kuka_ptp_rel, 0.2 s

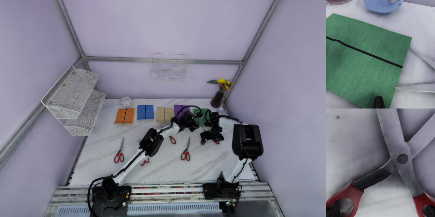R joints -3 103 63 -50 0 -8, 303 -315 14, -2 -1 -100, 9 -100 1, 94. L joints -47 164 140 -8 17 11, 449 -259 16, 33 -79 -52, -92 -38 0, 0. Camera -146 67 867, 67 -5 -74, -4 -100 4

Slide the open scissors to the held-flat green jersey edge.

R: PTP_REL {A1 -0.01, A2 -0.63, A3 -0.54, A4 -0.54, A5 0.02, A6 -0.89}
R: GRIP(94.8)
